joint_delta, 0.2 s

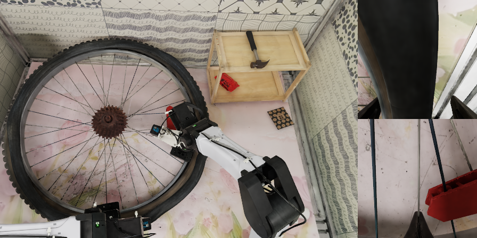R joints 33 106 73 -39 -2 -39, 338 -84 61, 22 18 -96, 92 -35 15, 3. L joints -78 80 44 -54 -15 1, 80 109 54, 21 4 -98, -96 -17 -22, 92. Camera 5 -56 881, 48 -3 -88, 2 -100 4

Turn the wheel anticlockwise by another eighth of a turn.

R453598681411488284497 L503496519517498513501
